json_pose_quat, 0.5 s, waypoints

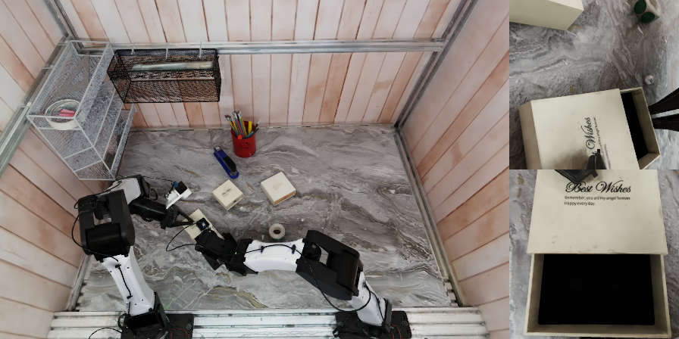R 235 159 18, 48 42 -77, 66 -75 0, 9. L 307 241 50, -7 -81 -58, -71 -36 61, 0. Camera -105 7 968, 56 1 -83, -1 -100 -2
{"right": {"position": [0.235, 0.159, 0.018], "rotation": [0.120, -0.881, -0.331, -0.317], "gripper": 0.009}, "left": {"position": [0.307, 0.241, 0.050], "rotation": [0.436, 0.813, -0.357, 0.146], "gripper": 0.000}}

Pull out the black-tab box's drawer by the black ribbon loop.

{"right": {"position": [0.228, 0.150, 0.021], "rotation": [0.111, -0.883, -0.331, -0.313], "gripper": 0.008}, "left": {"position": [0.304, 0.253, 0.024], "rotation": [0.391, 0.828, -0.383, 0.118]}}
